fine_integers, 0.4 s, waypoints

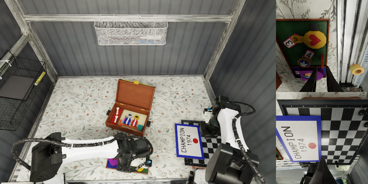R 204 -390 128, -1 0 -100, -12 -99 0, 0. L 99 3 57, 0 -1 -100, -99 16 0, 24. Camera -122 -49 882, 63 -1 -77, -2 -100 0
20390,-38957,12765,-31330,1840,231,0,9898,314,5713,20319,-23868,175,2382

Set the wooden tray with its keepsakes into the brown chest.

20409,-38966,12741,-31331,1831,231,0,9757,675,2964,20483,-23843,-235,2346
